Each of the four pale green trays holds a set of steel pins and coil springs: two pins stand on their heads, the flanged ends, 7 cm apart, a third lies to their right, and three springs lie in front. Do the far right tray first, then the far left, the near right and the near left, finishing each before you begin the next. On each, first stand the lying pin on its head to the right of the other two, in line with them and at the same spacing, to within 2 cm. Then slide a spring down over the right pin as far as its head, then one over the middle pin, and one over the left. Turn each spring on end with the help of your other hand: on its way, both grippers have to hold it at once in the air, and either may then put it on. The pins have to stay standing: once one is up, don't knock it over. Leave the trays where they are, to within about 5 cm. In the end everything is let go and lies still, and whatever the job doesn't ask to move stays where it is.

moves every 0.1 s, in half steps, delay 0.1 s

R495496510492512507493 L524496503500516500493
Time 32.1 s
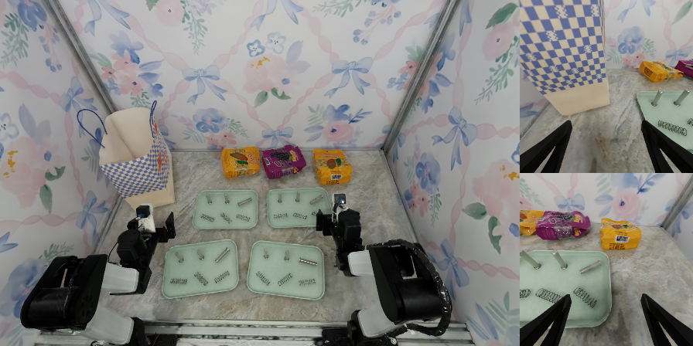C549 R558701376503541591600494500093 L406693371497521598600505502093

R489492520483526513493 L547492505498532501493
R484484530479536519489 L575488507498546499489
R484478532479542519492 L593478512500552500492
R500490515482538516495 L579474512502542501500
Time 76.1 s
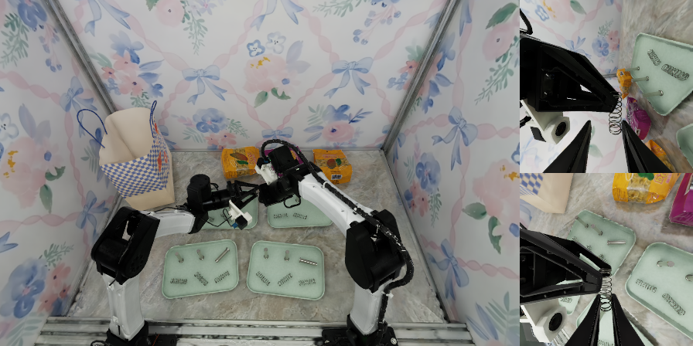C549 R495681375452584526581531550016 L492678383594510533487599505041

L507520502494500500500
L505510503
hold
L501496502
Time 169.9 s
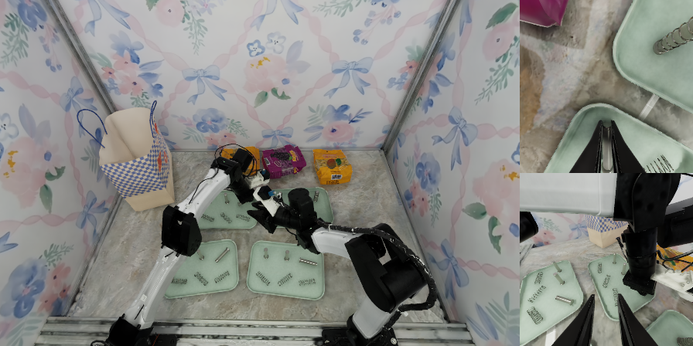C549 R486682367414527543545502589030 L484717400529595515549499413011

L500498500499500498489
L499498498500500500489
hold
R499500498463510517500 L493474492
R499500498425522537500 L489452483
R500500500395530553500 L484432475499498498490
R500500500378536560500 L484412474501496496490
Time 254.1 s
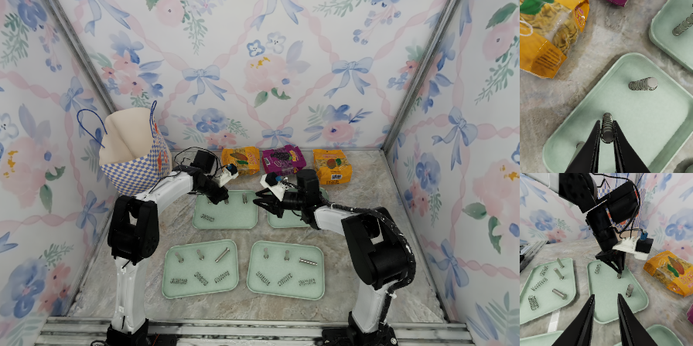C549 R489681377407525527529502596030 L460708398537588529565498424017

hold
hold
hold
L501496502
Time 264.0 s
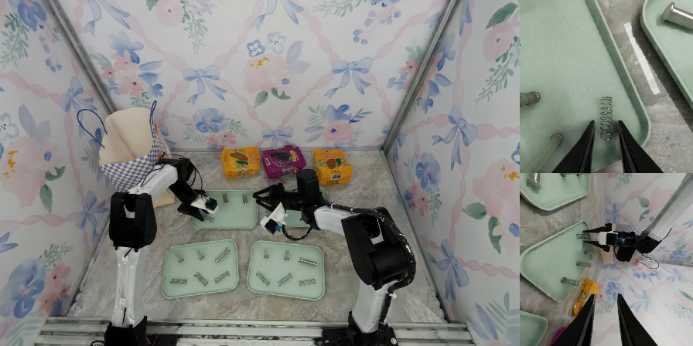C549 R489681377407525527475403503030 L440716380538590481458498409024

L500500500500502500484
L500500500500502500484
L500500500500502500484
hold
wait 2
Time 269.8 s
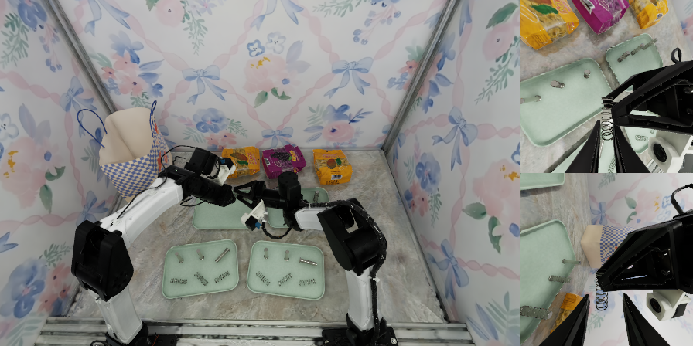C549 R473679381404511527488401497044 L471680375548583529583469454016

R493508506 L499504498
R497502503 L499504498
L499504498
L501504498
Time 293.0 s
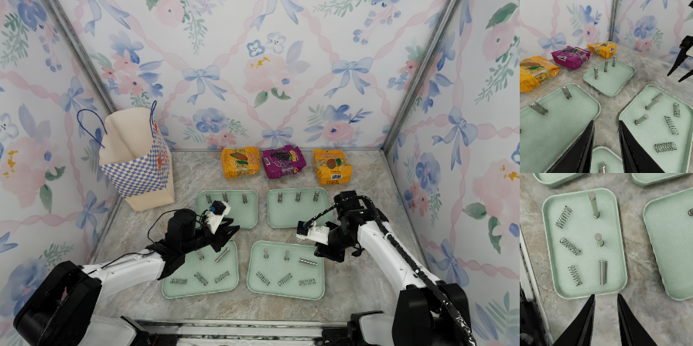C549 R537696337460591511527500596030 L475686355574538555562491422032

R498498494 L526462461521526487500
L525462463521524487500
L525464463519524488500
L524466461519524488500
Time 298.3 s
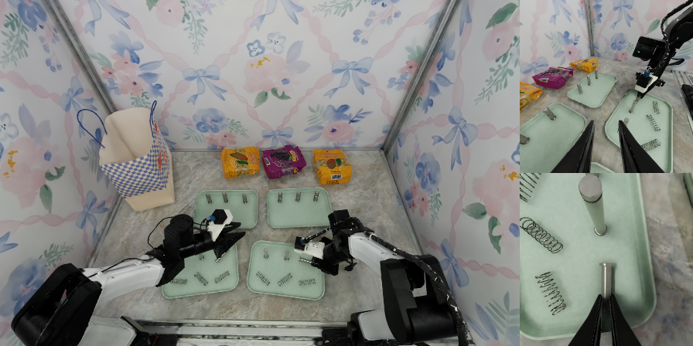C549 R537717335460591510528501596011 L481680348586525544546498411032

R500500500500500500489
R500500500500500500489
R500500500500500500489
R500474500 L500500500534508517500
R500450500 L500500500567518534500
R499422502499504502490 L500500500586522543500
R498398507502508506490 L500498500591524546500
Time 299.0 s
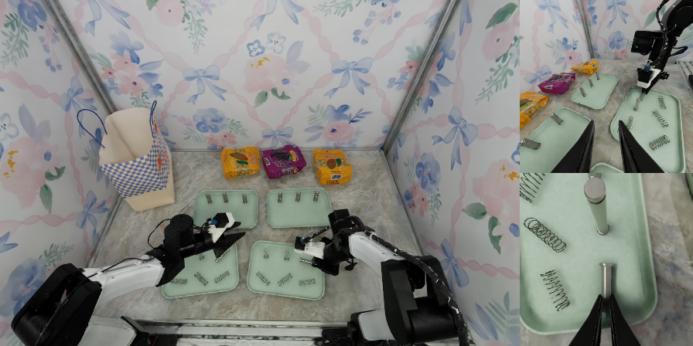C549 R537715335461591509528503596011 L481680348586525544541517410032

R497400505500510506490 L499498498584522542500
R484406501492518509490 L499498498584524544500
R471412500487524512490 L499498498586524543500
R463416503486526515490 L499498498581522540500
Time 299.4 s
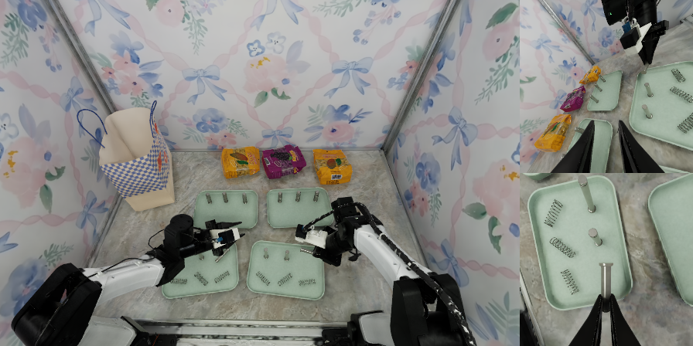C549 R536702337460591511533503594011 L480680348586526544523558422032

R445426510488528516490 L499498498581522540500
R428436517489532518490 L501498498584524542500
R423446521489532518490 L499498498579522541500
R419454530489534518490 L499498498581522540500
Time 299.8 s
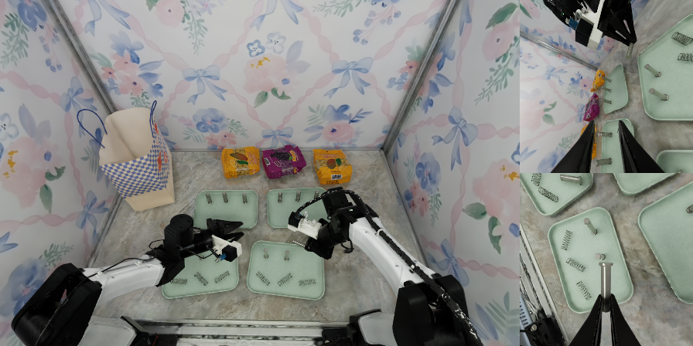C549 R528693338458590511543510590011 L480681348586526544500586450032

R418456539491536519490 L499498498584522542500
R419458543493536519490 L499498498579522541500
R421456549497536518490 L508500500559516524500
R427456549499534517490 L513500502538510509500
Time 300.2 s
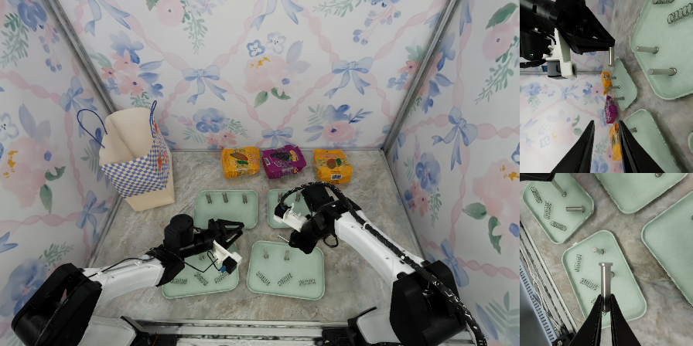C549 R516690341455589509555520581011 L480680349586526545478597486032

R435458547501530516490 L518500505522504498500
R444460544502526514490 L517498501514502492500
R460464539505520511490 L514492498512502490500
R465466536505520511490 L512494498509502489507
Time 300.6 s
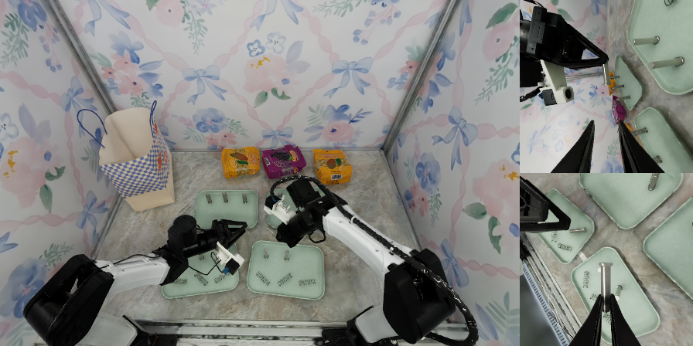C549 R507688344452587511563526573011 L482681350586522545476597498032

R468468533505518511490 L513498496505502490507
R468468533505516511490 L513502494503502491500
R469468534507514510490 L512502492502500491500
R470466532510514512490 L511500495501500489500
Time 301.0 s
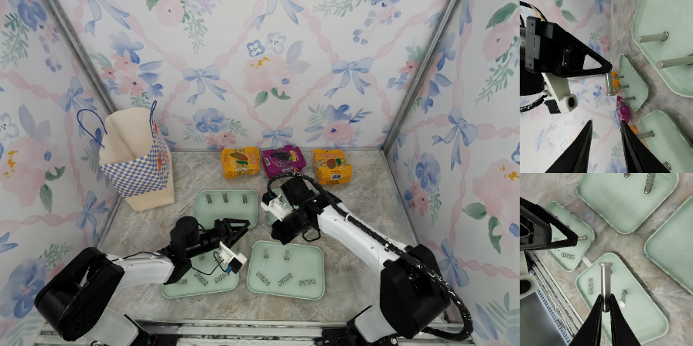C549 R504687346452587512569529567011 L484681351587517546479598502038

R472466531510514512490 L511502495501500489500
R470466532510514512490 L509506495499500490500
R476468530509510510490 L507502494500500492500
R480468529511506509490 L503500491498500494500
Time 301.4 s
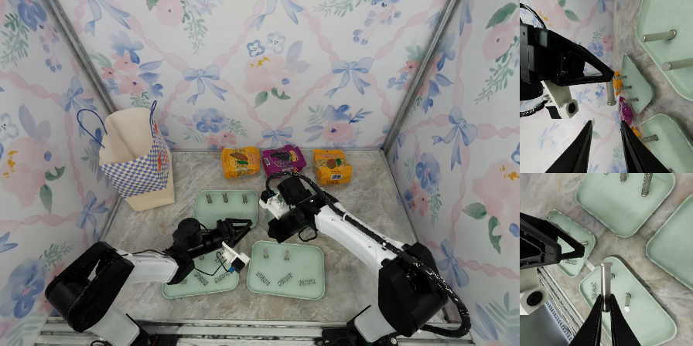C549 R502686347451586513572531562011 L486682352588514546482598504038

R483470526512504507490 L501498489
R485470525512502507490 L501502489
R485470525512502507490 L501504489
R487470525513500509490 L501504489
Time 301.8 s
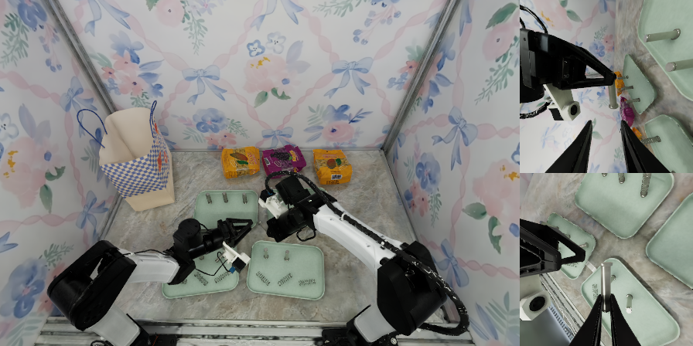C549 R501686347451586514573532560011 L487681352588512546484598505038

R490474522512500507490 L499504490
R493484512507500504490 L498506492
R498488507 L497504497
R499492504
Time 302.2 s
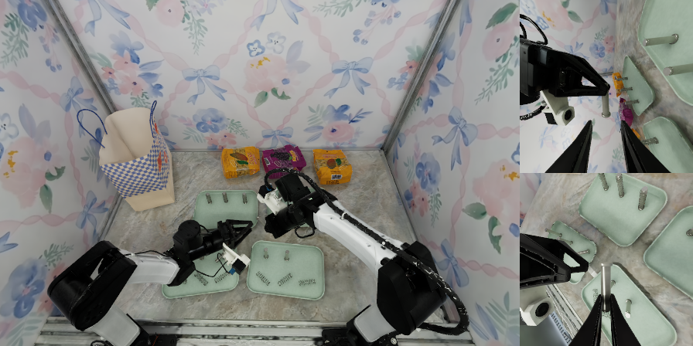C549 R499683350449584518572531561011 L487682351588512546484599504038

R500496500
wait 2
L515500508
L525500515
L536500523
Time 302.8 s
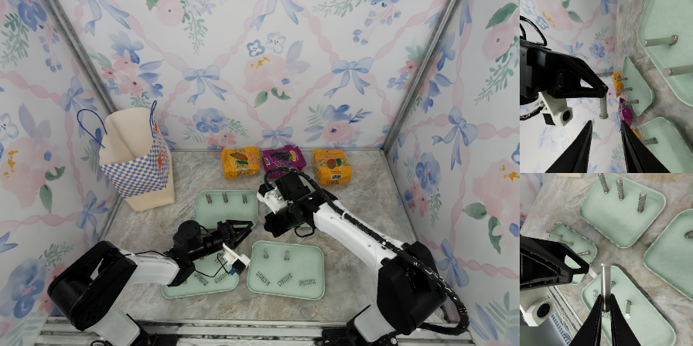C549 R499683350448584518572531562011 L487682351588512545485599503038

L531496526
L526496524
L522498518
L524500518
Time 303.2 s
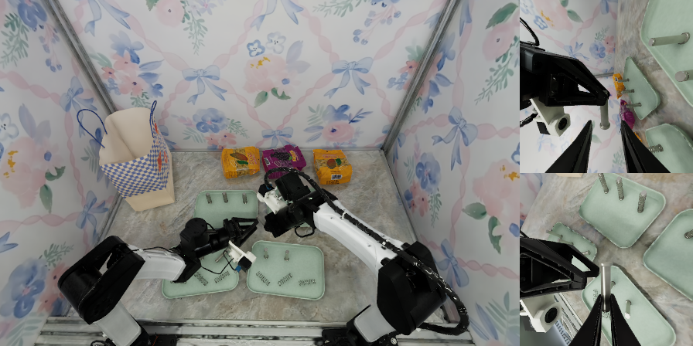C549 R499683350448584518572531562011 L491682353588512545485599504038

L524500518
L522500518
L522500518
L517502516
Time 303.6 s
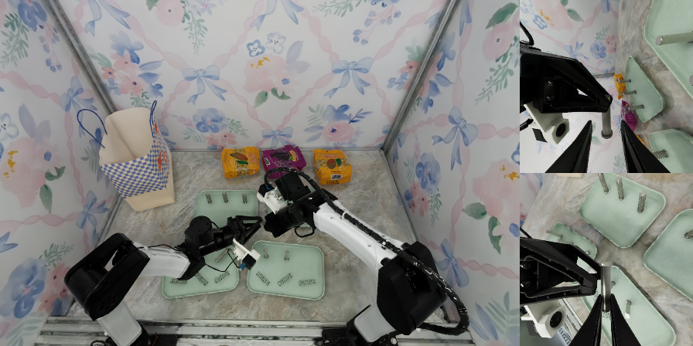C549 R499683350448584518572531562011 L494681355588511546485599505038

L514504512
L509508510
L509508508
L507508508
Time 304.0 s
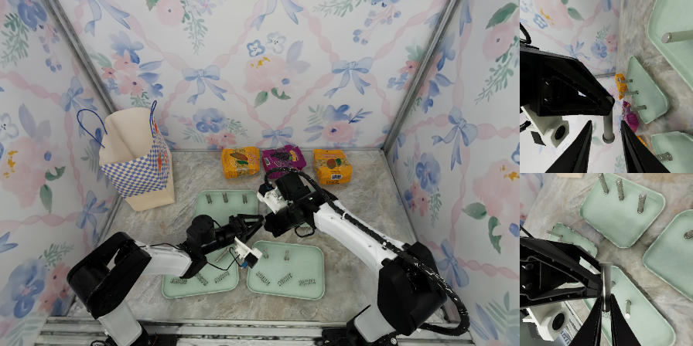C549 R499683350448584518572531562011 L495681355588510546486599505038

L507508508
L506508507
L503506503
hold
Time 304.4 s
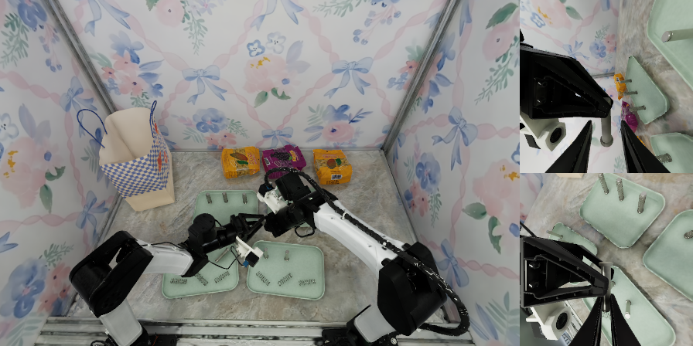C549 R499683350448584519572531562011 L496682356588512546485599504038

hold
hold
hold
L500498500502500499461
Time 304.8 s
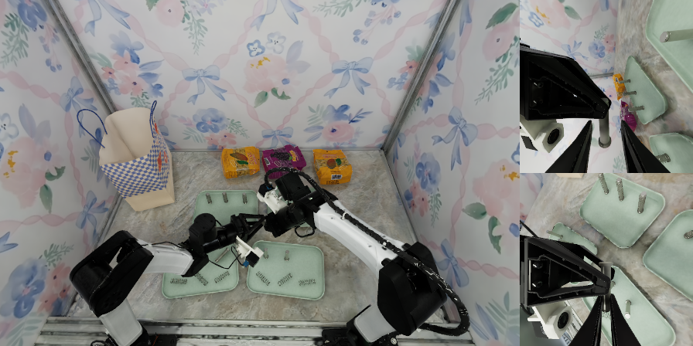C549 R499683350448584519572531562011 L496682356588512546484599503038

L500498500502500499461
L500498500500500500484
L498504501498500501489
L498504501500500500489
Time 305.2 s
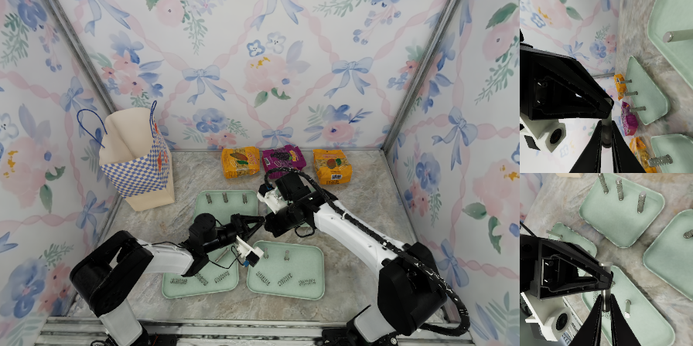C549 R499683350449584519572531562011 L496681356588511545485599504012

L498504501500500500489
R500500500500500500522 L498504501
R500500500500500500522 L498504501
R500500500500500500518
hold
L498494499
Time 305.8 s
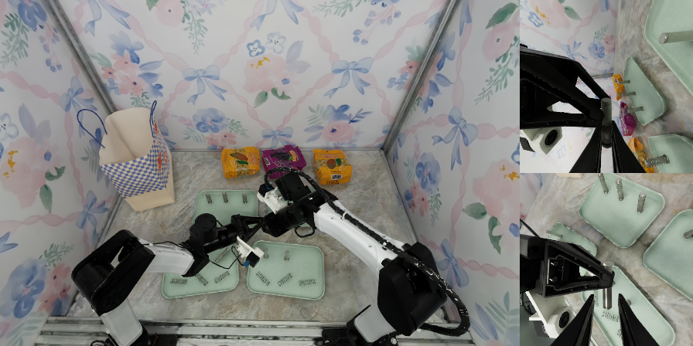C549 R499683350449584519572531562032 L496683356588513545484599503012

L499494498
R501492502 L499494498467496481490
R502484501 L498494499430492462490
R502474508 L498494499400488446490
R500466513 L499494498384486439490
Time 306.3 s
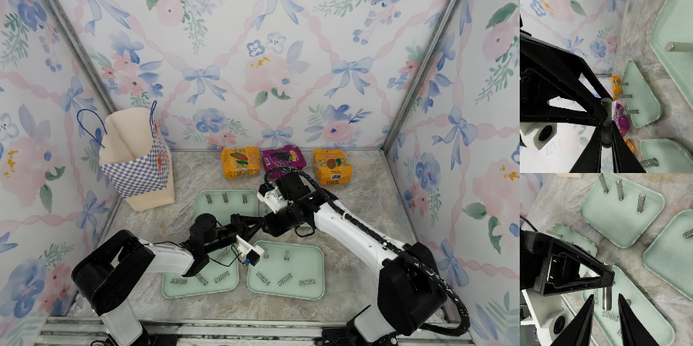C549 R499682350449584519572531562032 L496683356588513545493599486012

R498468520 L499494498376486435490
R496480522 L498494499380486436490
R499500517495500497500 L498494499406490451490
R498514515493498496500 L499494498413490453490
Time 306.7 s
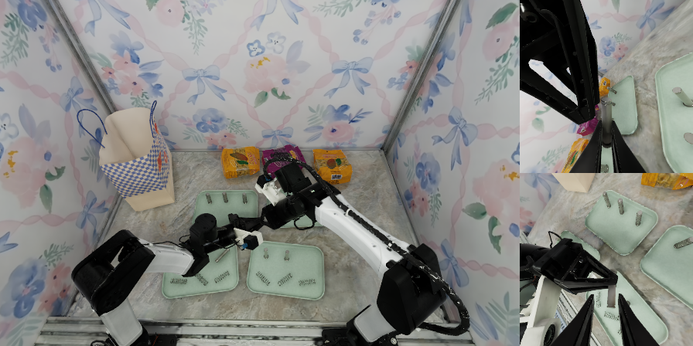C549 R497674353447582522572530563032 L497683356588513545522575437011

R500518515493498496500 L499494498418490456490
R496512520495498497500 L499494498415490454490
R494510521 L498494499405488449490
R494512521 L498494499391488443490
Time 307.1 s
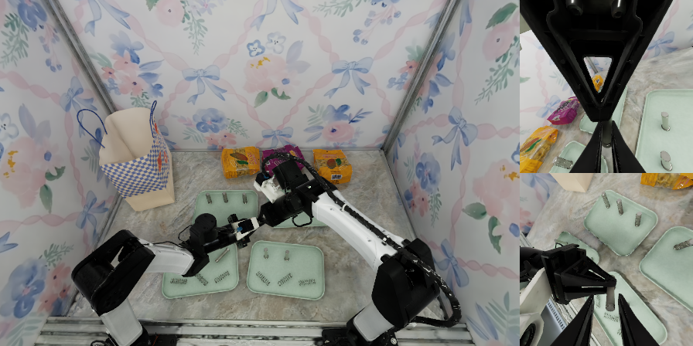C549 R497675355448583520572530562032 L497683356588512545538538415011

R496514516 L498494499417490454490
R498516513495498497500 L499494498447494470490
R499516511 L499494498473498485490
R499514511 L499494498487498491490
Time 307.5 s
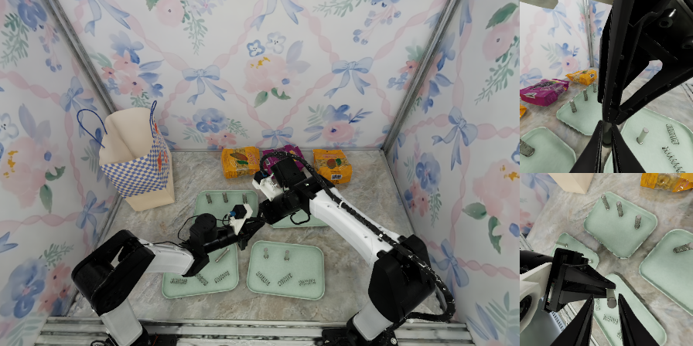C549 R496675356448583520572530562032 L497682356589512545546496411011

R500514508 L499494498494500495490
R502512508 L499494498
R502512508 L498494499
R502514508 L499494498
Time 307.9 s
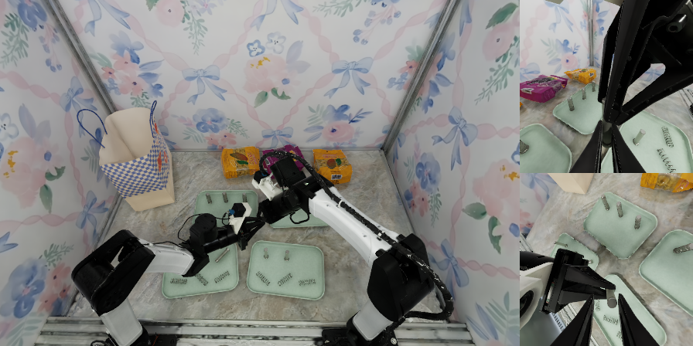C549 R496675357448583520572530562032 L497682356588512545546491412012

R502512506 L499494498
R501508502 L499494498
L498494501
L498494501
